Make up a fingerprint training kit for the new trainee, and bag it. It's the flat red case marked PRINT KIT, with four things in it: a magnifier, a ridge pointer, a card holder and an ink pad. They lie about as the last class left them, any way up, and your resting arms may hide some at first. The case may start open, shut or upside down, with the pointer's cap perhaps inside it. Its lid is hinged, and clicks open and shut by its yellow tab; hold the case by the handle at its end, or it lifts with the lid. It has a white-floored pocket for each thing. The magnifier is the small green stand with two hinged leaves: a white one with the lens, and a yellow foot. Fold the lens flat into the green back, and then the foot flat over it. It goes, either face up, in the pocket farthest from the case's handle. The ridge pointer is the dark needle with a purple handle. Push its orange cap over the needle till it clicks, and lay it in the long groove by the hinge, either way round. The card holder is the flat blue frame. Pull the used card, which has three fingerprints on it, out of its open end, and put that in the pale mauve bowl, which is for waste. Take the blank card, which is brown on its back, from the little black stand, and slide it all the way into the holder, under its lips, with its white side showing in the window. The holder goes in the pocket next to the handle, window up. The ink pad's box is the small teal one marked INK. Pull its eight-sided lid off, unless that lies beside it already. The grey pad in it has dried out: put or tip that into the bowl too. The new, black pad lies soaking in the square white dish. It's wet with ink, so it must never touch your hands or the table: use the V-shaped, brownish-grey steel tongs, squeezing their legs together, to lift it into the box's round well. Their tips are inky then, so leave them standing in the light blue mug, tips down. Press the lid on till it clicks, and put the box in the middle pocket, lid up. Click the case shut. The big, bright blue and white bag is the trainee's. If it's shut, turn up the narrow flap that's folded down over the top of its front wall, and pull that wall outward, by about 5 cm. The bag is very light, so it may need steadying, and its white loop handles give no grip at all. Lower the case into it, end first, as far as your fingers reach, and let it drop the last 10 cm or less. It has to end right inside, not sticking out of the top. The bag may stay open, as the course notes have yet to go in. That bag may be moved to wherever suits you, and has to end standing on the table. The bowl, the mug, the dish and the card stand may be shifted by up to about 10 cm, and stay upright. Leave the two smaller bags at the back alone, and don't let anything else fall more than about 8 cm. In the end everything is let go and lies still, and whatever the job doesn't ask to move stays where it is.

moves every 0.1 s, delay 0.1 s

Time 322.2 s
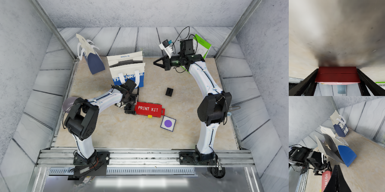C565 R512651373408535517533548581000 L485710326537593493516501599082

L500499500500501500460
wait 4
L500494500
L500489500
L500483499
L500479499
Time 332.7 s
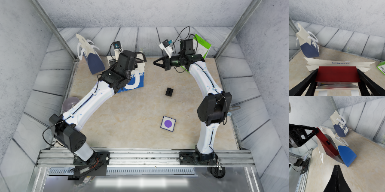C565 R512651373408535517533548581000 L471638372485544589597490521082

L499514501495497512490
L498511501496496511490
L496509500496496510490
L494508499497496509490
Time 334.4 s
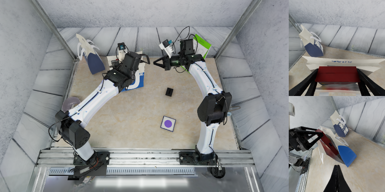C565 R512651373408535517533548581000 L471641372478545586597502524082

L500501500500500500510
L501506499
L501509497496502501500
L501509497495502501500
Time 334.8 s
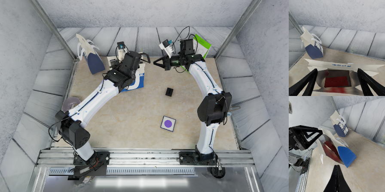C565 R512651373408535517533548581000 L471639373477542588597499526091

L503502489496502501500
L505495481496502501500
L509482470497502500500
L508470461
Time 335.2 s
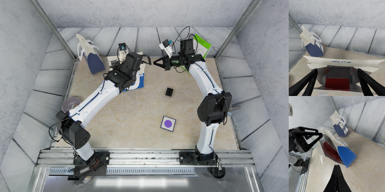C565 R512651373408535517533548581000 L473641370477545587597503524091

L505459455
L501457453501497498500
L495472466501496499500
L491488480499496500500
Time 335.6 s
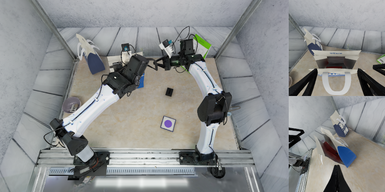C565 R512651373408535518533548581000 L479629358482544588598500520091

L488502491498496502500
L489504496498496502500
L491502497499497501500
L492502498499497500500
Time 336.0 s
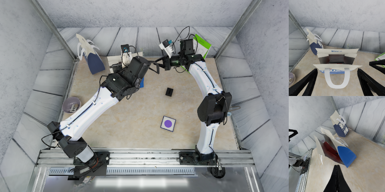C565 R512651373408535518533548581000 L478627355481545587598501521091

L493501499
L494500499
L495499500
L497499500
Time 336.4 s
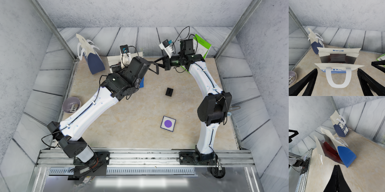C565 R512651373408535518533548581000 L477628354479545587597501523091

L499498499
hold
hold
hold
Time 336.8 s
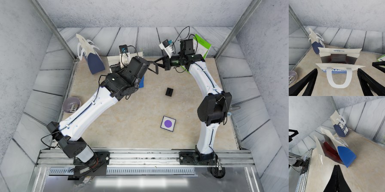C565 R512651373408535518533548581000 L476628354478545587597501524091

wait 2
R509497495500500500523
R518494490500500500523
R525491486499500500540
R526489483500499500525
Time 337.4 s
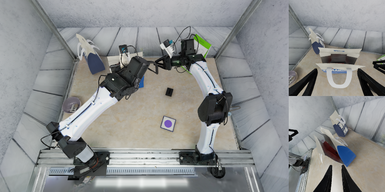C565 R515651373408535518534548581027 L476628354479545587597501524091

R522490482500498501514
R512496484499497501500
R508500485498497501524
R507502486498497501524
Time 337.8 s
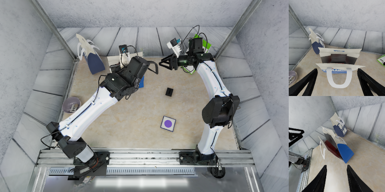C565 R521647371408535520535546581051 L476628354479545587597501524091

R509500486498498501513
R510498487
R510496487
R509496487
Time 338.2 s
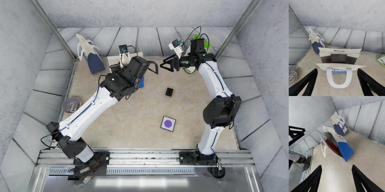C565 R523647369408535519535547581069 L476628354479545587597501524091

R507498488
R505500489498498501500
R503501490498498501500
R501501491
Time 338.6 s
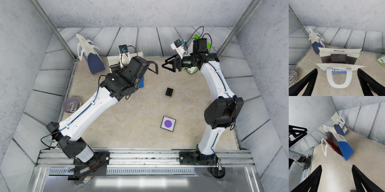C565 R526646368408535519535547581069 L476628354479545587597501524091

R501500492
R501499493
R501499493
R501500494
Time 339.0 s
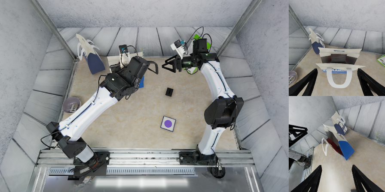C565 R526646367408535518535547581069 L476628354479545587597501524091

R501500495
R500500498
hold
hold
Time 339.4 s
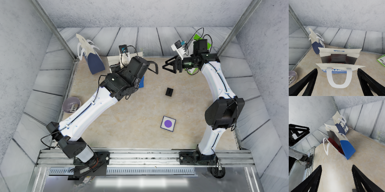C565 R526646366408535517533548581069 L476628354479545587597501524091

hold
hold
hold
hold
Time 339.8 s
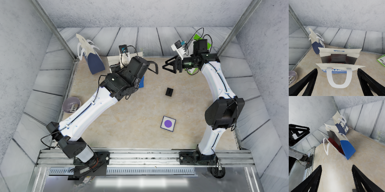C565 R526646366408535517533548581069 L476628354479545587597501524091

hold
hold
hold
hold
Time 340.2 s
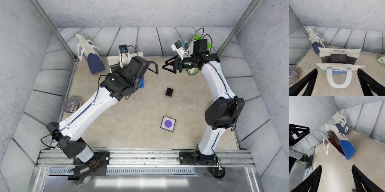C565 R526646366408535517533548581069 L476628354479545587597501524091

hold
hold
hold
hold
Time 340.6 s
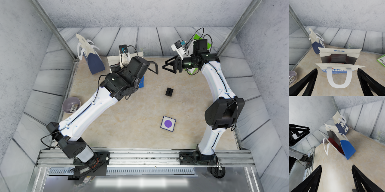C565 R526646366408535517533548581069 L476628354479545587597501524091

done
